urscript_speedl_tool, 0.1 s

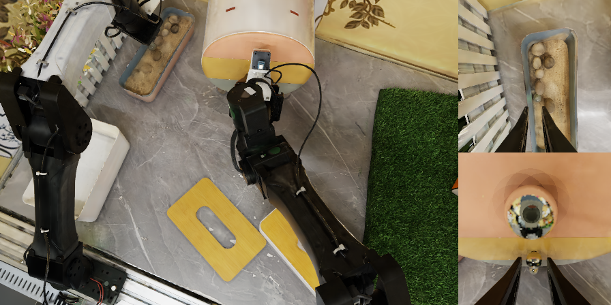R 53 612 348, 9 41 91, 100 0 -10, 40. L -204 658 502, 5 95 32, 85 12 -51, 20. Camera 742, -1 96 29, 100 1 0

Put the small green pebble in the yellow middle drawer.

speedl(in_tool([0.002, -0.002, 0.007, 0.00, 0.00, 0.00]), a=5) # right
rq_move(147) # right
speedl(in_tool([-0.001, 0.001, 0.025, 0.00, 0.00, 0.00]), a=5) # left
rq_move(203) # left
